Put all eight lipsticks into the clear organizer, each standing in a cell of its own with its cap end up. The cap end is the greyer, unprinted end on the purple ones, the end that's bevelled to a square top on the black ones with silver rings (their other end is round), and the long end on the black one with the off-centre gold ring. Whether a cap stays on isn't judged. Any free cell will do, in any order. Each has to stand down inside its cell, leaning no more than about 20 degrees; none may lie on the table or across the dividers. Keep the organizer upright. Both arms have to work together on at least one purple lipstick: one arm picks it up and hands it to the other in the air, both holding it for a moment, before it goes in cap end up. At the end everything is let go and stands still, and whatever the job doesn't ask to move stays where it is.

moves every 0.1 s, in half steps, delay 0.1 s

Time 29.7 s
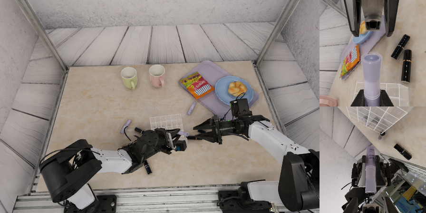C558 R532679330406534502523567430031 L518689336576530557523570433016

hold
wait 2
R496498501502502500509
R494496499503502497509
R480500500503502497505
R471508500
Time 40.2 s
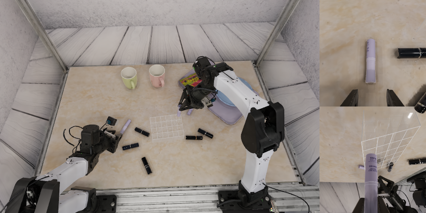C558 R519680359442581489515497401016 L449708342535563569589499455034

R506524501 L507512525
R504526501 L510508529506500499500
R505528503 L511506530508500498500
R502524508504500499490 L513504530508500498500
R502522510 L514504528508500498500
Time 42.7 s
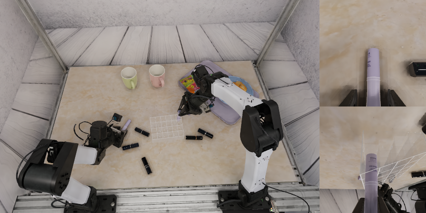C558 R519692359443581489515497401016 L452716351536562570589499455035

hold
hold
hold
R500500500500500500516 L500502498500500500474
R500500500500500500516 L500502498500500500474
R500500500500500500513 L500502500500500500485
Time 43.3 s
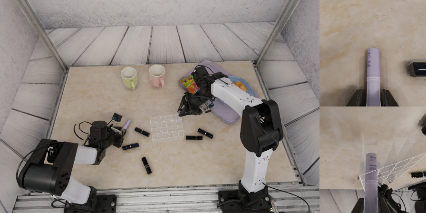C558 R519692359443581489515498401024 L452716351536562570589499455020

L500502498500500500494
L500502498500500500494
L500502498498500500494
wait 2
R500480500 L500480498
R500462500 L500458498
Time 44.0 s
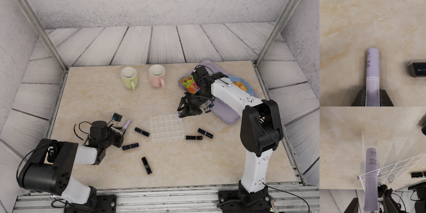C558 R519692359443581489515498401030 L452716351536562570589499455016

R498436502 L500450498500508510490
R498416502 L502450500500518520490
R502432500502496498500 L505466493497528533490
R505456493501490494500 L505476485495534542490
R508478490501486487500 L510476479493538546490
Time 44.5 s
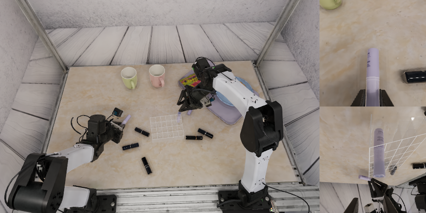C558 R518681361442581491516501401030 L453706353536563569586507449016

R510492492503482485500 L512474479496540548490
R513498495505480483500 L514472479496540548490
R514500497506478482500 L513474477496540550490
R512500499508478482500 L515472476496540550490
R512502499509476484500 L517470476498540549490
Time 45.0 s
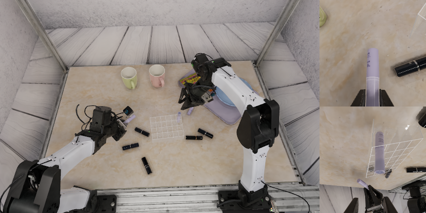C558 R520680362449585488525502403030 L457700352533572560567527431016

R514506499509476484500 L518470478498540549490
R515508501508476482500 L518470478498538549490
R517510505508476482500 L520472477498538549490
R518510506510474481500 L520476477496538550490
R518514506510474481500 L518484478494536550490
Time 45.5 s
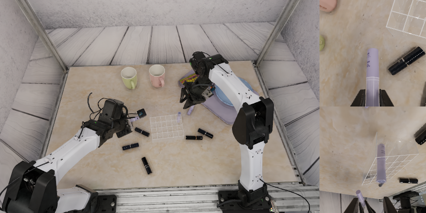C558 R523682364457589487538504408030 L465692350527579555538544418016

R520516506508474482500 L518486478495536552490
R520516508509476484500 L518486478497536552490
R521518510509476484500 L518484478497538552490
R521518510511476483500 L518486480497536552490
R521518514511476483500 L516486480497536552490
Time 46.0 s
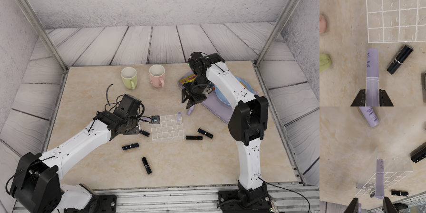C558 R526686366467593486551505414030 L473687348518585550505550414016

R522520516510476481500 L516488480497536552490
R522522516510476481500 L512488479497536552490
R524524515510476481500 L510490481497536552490
R523524513510476481500 L510492481497536552490
R522522516513476483500 L509494484497536554490
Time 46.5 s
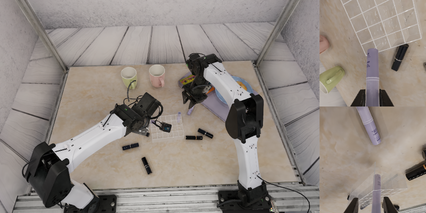C558 R529691369476596487562505422030 L482684346506587548471548417016

R520524518513476483500 L509494484497538554490
R518526519513476483500 L505496485497538554490
R518532517510476481500 L501496485497538554490
R517534515510476481500 L499498486499538555490
R515534511510474481500 L498500488499538555490
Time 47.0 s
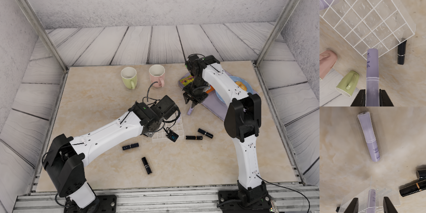C558 R532695372485598490572504431030 L489683345494587549441537428016

R512530510510474481500 L494502489499536553490
R508526510511476483500 L488502492498534549490
R506522509509482486500 L484502493499528543490
R506522507509482486500 L483502495499526541490
R506520507509482486500 L485504495499528543490
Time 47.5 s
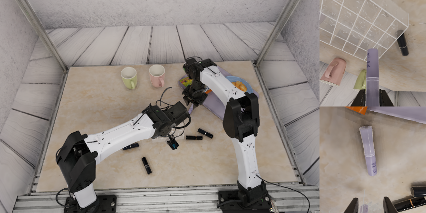C558 R534700374493600493581502441030 L492684344485583553421522443016

R503518505509484486500 L485504497498526539490
R501512506510484488500 L483504495498524537490
R501510506510486488500 L481504498497522535490
R501504506508490490500 L481502496498516529490
R501498504507494492500 L481502496497510523490
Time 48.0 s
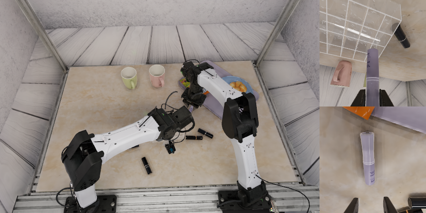C558 R535704374499600496585499448030 L492685344480580556411509455016

R501496504505496495500 L481500496496506519490
R500494502503496495500 L481500496495504515490
R500494500503498495500 L480500494497504515490
R500494500503498495500 L480500494497502513490
R500494500 L483500495496502511490
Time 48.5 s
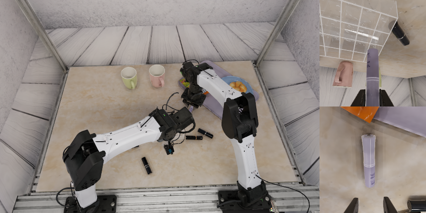C558 R535704374500600497586499449030 L492685344478579557410505458016

R498494500 L489500496498500509490
R500496500 L493500497
R500496502
R500496500
R500496500
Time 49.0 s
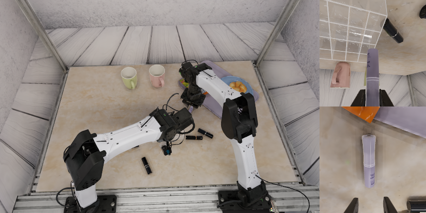C558 R535704374502600498587497450030 L490685343474579556409500458016

R500496500
R500496500
R501500506500500502506 L504504499
R502506512500498502506 L504510499499500496490
R502514512 L506516499
R502522510 L506520499
R502532508 L503526497
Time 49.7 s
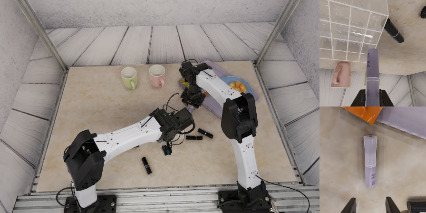C558 R535704375501600499587498451035 L490685344475578557409501458016

R503540505 L501530496
R504544501 L499532496
R502546502 L500530498
R503544503 L500528500
R503542503 L500526500500500498490
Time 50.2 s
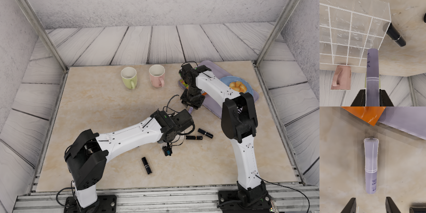C558 R535707375501600499587499451035 L491688344475578557409501458016

R503542503 L498526502
R504542501 L497524503502500500490
R504542501 L497524503
R504542501 L494526501
R504538501 L496530499498500500490
